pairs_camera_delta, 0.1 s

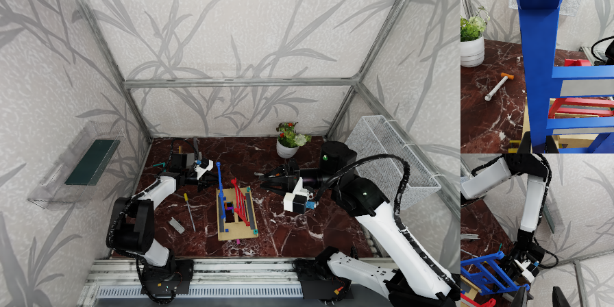R 95 79 522, -98 9 16, -15 -90 -41, 22. L -49 114 809, 98 9 20, 8 70 -71, 10. Camera 888, -1 -64 -77

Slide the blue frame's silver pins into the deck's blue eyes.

R: position x=+5 y=+14 z=+3 rotation rx=-19.5 ry=+7.9 rz=+0.6 grip=+1 | L: position x=+8 y=+15 z=+39 rotation rx=+5.9 ry=+0.4 rz=-0.4 grip=-10
